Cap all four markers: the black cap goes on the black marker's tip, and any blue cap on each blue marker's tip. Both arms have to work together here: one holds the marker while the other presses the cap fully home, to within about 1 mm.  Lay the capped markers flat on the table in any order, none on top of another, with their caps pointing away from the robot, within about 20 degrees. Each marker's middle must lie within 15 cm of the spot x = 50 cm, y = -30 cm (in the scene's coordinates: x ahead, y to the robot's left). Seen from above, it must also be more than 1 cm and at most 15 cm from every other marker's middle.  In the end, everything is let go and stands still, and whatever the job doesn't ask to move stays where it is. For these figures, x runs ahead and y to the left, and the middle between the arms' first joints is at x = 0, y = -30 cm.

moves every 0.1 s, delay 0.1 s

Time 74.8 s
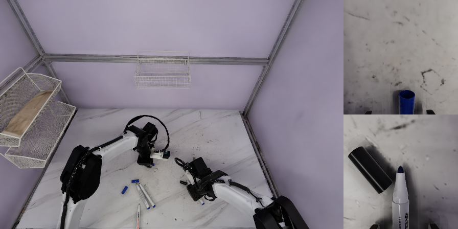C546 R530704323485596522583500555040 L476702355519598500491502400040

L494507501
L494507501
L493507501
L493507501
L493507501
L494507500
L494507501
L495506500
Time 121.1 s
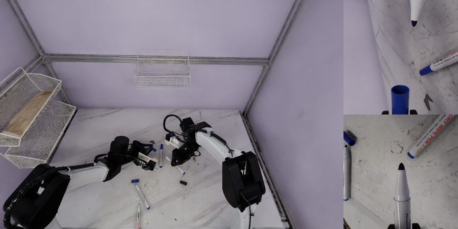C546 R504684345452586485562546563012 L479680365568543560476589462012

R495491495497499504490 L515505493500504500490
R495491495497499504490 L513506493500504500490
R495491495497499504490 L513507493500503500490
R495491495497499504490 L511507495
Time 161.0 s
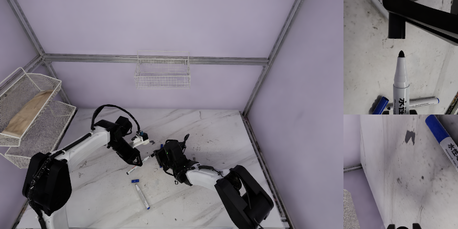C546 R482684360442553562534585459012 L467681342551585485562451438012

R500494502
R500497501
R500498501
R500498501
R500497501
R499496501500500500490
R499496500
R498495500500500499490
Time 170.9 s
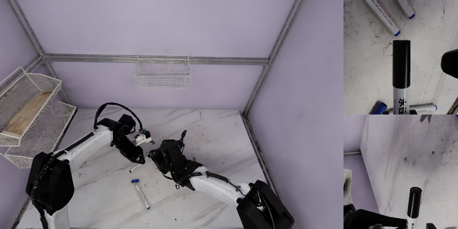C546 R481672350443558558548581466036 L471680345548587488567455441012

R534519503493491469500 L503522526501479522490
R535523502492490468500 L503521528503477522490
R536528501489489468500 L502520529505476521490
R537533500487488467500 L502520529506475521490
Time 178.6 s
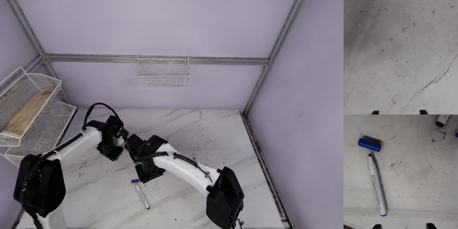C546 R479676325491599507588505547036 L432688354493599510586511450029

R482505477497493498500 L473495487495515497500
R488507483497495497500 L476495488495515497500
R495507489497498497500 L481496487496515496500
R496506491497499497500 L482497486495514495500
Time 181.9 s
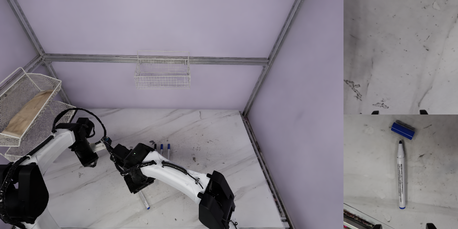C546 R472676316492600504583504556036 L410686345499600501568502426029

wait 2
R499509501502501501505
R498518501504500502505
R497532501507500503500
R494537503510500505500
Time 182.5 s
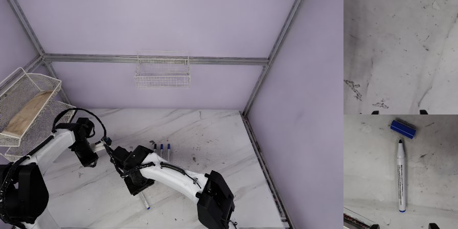C546 R472681315494600504583503556040 L410686345499600501567502426029

R489532507513500508500
R485522511514501511500
R484514513514501512500
R486508513513501512500
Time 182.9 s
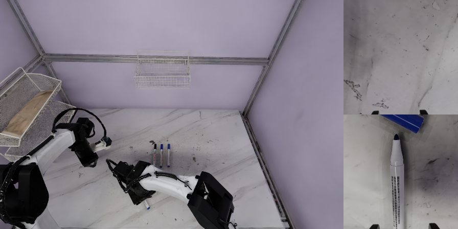C546 R473697314496600509582498558040 L410686345499600501567502426029

R488504512511501510500
R489497510509501509500
R490495509507501508500
R493497507506501506500
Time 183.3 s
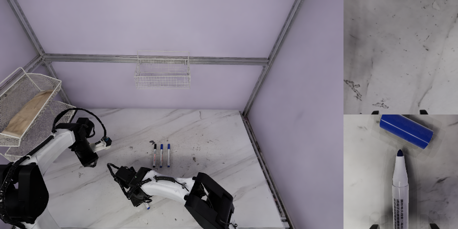C546 R471702315491598515582498558040 L410686345499600501567502426029

R496499506505501505500
R498501505504501504500
R498501504503501504500
R499502504503501503500
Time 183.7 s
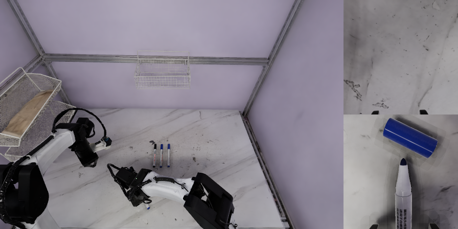C546 R470704316489598517582499557040 L410686345499600501567502426029

R499504503503501503500
R500503503503501502500
R500501503502501502500
R501502503
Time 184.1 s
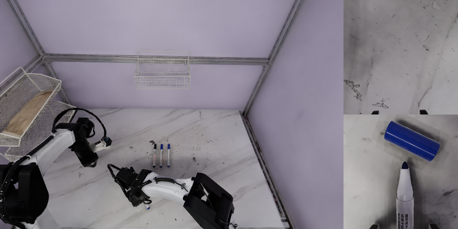C546 R469704316487598518582500557040 L410686345499600501567502426029

R501502502
R501502502
R501502502
R501501502
R501502502
R501501501501501501460 L500500500500500500507
R500500500500501500460 L500500500500500500507
R502501500500501500481 L500500500500500500505
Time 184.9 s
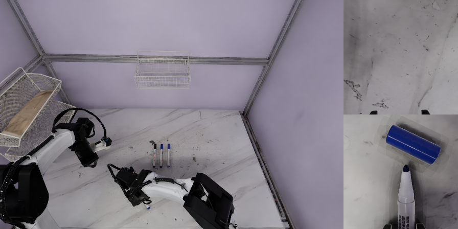C546 R469704316487597519582500557015 L410686345499600501567502426033

R501501499500500500489
R501501499500500500489
R501501499500500500489
R501492500
R502484499
R506471503497499500490 L506500498500503500500
R510458507495498501490 L513500496500505500500
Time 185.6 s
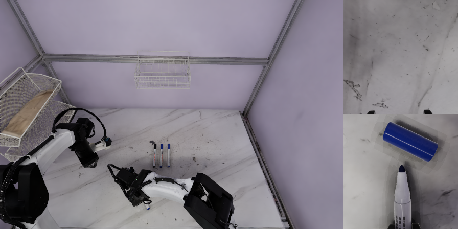C546 R469704316488598518582499557011 L410686345499600501567502426036

R509457509496498502490 L512500496500505500500
R519459514493496503490 L523501493499509500500
R527464517490494504490 L531501490499512500500
R530468517487492505490 L536502488499513500500
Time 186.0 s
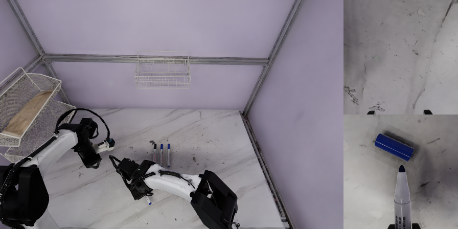C546 R472696320488598513582503557011 L415686344499600501562502422036

R532470519487491508490 L539501487500514500500
R531472517487489511490 L538501488500514500500
R530473516487488513490 L539502488500514500500
R529474517489489516490 L540502488500515500500
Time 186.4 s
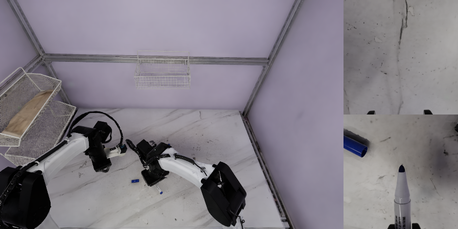C546 R484692328484599499581514558011 L428686340499600501548501412036

R528474517490489518490 L540502488500515500500
R526475515491489519490 L539502489500514500500
R522475513494489519490 L536502490500513500500
R516477510496490519490 L531502493500511500500
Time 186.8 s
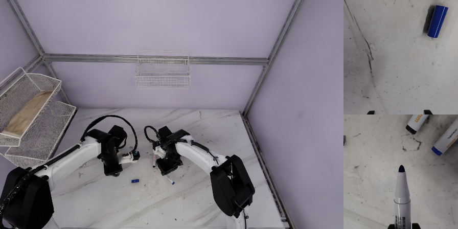C546 R495689337472595488576530558011 L442686335499600501532501405036

R512480506497491517490 L526502496500509500500
R508482503498493515490 L522502499500507500500
R505483502499494513490 L519502501500506500500
R503485501499495511490 L514504501499504500500
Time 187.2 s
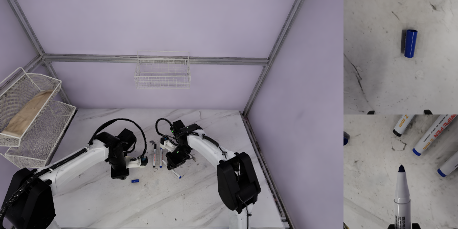C546 R501686341461591484569540560011 L450685332500600502522502402036

R502486500499496510490 L512504501499503500500
R503487501499496509490 L511504501499503500500
R503488502499497509490 L513504501499504500500
R503488502499497509490 L513504501499504500500
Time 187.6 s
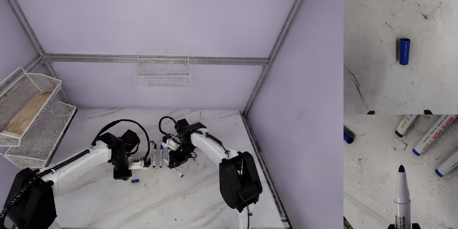C546 R502685342456588483565544561011 L452685331500600502518502402036

R503490502499498509490 L513505502499504501500
R502491500499498507490 L510505502
R500492498499498506490 L507504503
R498493497499498505490 L504504503
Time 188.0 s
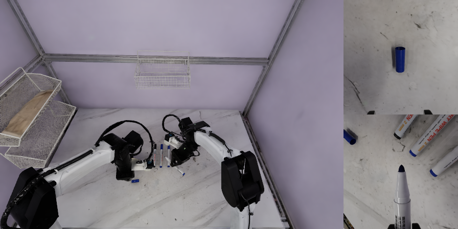C546 R504684344453587483563547562011 L455685331500600502515502401036

R498493497499498505490 L503504504
R498493497499498504490 L503504504
R498493497499498504490 L503504504
R498493497499498504490 L503504504
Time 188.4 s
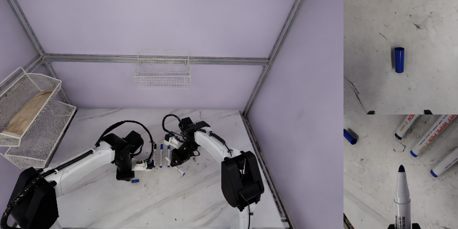C546 R504684344453586483563547562011 L455685331500600502515502401036

R498493497499499504490 L503504503
R498493497498499504490 L502502502
R498493497498499504490
R498493497498499504490
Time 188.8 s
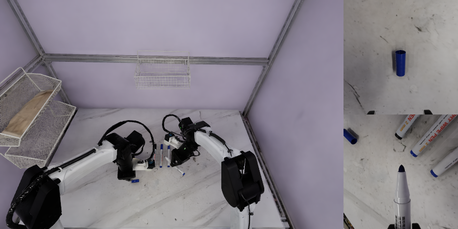C546 R504684344453586483563547562011 L456686331500600501515501401036

R498493497499499504490
R498493497499499504490
R499494498499499504490
R499495498499499503490
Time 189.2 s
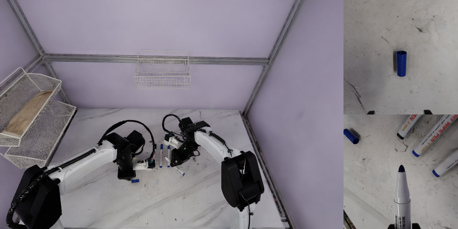C546 R504684344452586482562548562011 L456686332500600501515501401036

R499495498499499503490
R499495498499499503490
R499495499499499503490
R499495499
R500495499
R500496499
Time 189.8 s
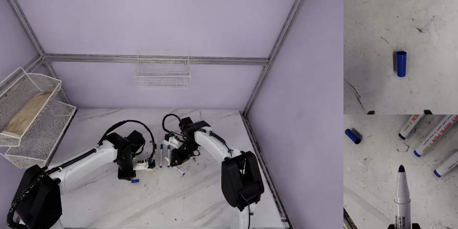C546 R503683344451585482562548562011 L456686332500600501514501401036

R500496498
R500496498
R499496498
R499496498
R499496499
R499496499 L500506500500500497505
R499496499 L501511500500499495505
R499496498 L502524499501499490500
R499497498 L503531497501499486500
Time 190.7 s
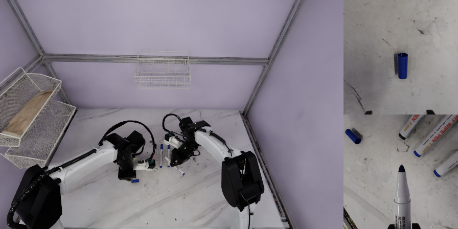C546 R503683344451585482561548562011 L457688332501600501514501401040

R499497499 L503525499502499486500
R500497499 L507515505505500486500
R500498499 L511509508506500486500
R500498499 L509509506505500488500
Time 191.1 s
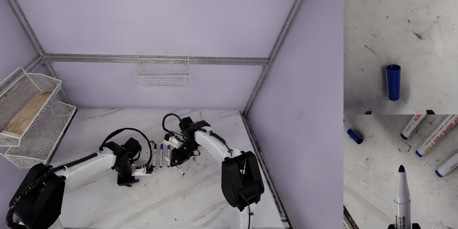C546 R503683343451585481561549562011 L456698330508600500515498401040

R500498499 L507507504504500491500
R500498499 L505506503503500493500
R500498499 L504505502502500494500
L503507500501500495500
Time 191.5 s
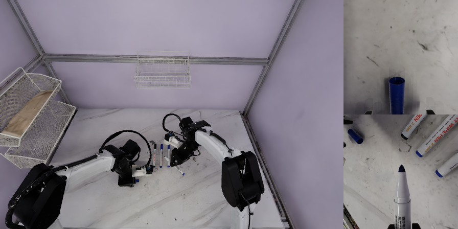C546 R503683343450585481561549562011 L457701331513599502515500401040

L502509499501500496500
L501510499500500496500
L500511498499500496500
L501509498499500497500
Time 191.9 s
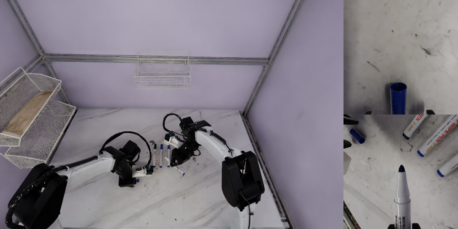C546 R503682343450584481560550562011 L457703331514599503515501401040

L500508497499500497500
L500506497
L500505496
L500504496
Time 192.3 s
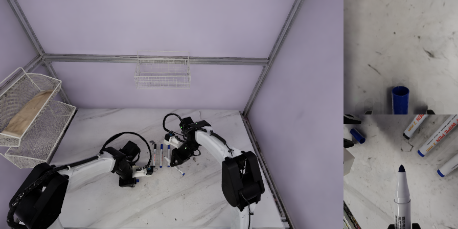C546 R503682343450584481560550562011 L457704332515599504515502401040

L500504496
L500504496
L500504496
L500504496
L499503497
L500502499
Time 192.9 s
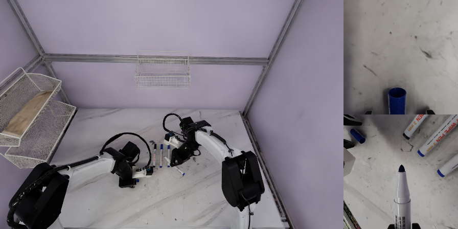C546 R503682343450584481560550562012 L457704331516599503515500401040

hold
hold
hold
L500500499500500500460
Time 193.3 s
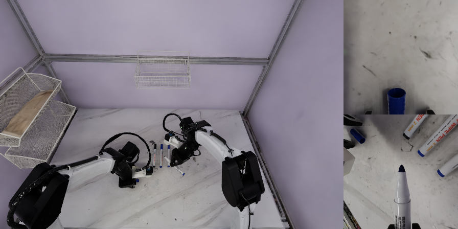C546 R503682343450584481560550562012 L457704331517599503515500401040

R499499501 L499500499500500500460
L499500498499500500481
L498500497499500501489
L498500497499500501489
